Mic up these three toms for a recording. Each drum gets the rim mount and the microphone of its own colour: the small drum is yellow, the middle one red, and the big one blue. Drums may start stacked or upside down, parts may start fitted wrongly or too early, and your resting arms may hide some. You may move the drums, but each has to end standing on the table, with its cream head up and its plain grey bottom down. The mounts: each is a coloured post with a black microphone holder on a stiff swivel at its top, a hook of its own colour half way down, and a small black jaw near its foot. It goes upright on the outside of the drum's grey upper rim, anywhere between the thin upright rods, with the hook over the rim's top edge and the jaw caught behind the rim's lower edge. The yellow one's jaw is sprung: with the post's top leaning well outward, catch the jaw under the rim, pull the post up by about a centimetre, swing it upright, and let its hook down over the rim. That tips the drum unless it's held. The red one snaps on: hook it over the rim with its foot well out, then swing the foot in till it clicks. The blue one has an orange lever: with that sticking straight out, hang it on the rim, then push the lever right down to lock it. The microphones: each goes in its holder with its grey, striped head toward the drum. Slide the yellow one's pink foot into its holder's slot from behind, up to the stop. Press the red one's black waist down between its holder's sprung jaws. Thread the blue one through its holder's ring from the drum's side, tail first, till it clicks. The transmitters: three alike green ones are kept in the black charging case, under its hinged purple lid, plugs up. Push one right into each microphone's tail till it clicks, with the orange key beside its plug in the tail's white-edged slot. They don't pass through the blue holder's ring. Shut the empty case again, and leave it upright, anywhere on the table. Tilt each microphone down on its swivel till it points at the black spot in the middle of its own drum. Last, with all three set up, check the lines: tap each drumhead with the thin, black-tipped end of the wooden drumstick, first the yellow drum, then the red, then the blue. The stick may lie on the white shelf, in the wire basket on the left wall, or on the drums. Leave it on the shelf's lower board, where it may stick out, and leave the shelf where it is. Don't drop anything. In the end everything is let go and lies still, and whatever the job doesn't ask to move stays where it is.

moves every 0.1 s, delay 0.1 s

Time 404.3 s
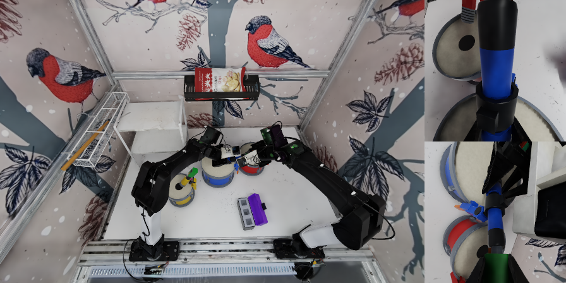C549 R542662370458577549465437569024 L523682375566573518501524403029

R490516498497498500490 L508489493500504497490
R490516498497498499490 L508489493500504497490
R492513498498499499490 L506491493500503498490
R494511499 L505493494499503498490
R496509500499500499490 L503494494499503499490
R496509500 L503495494
R496509500 L501497494499502500490
R496509500 L499499494
R496509500 L499500494498502501490
R496509500 L499500494
R497509500 L499500494
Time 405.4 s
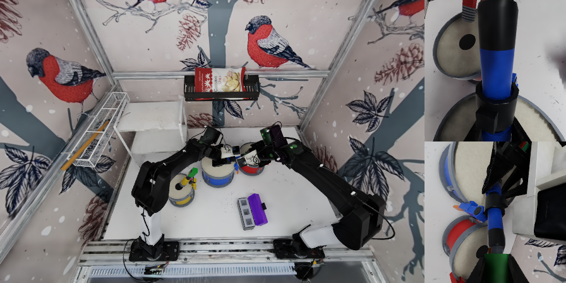C549 R541662370459577549465437569024 L523682375566573519501524403029

R497508500 L500500493
R498508499 L500499493498502500490
R498508499 L500499493498502500490
R498508499 L501499494
R498508500 L500499494
R498508500 L500499494
R498508499 L500499494
R498508500 L501499494
R498508500 L501498495
R501507499499498500490 L501498497500501501490
R503506499500497501490 L501498498500501504490
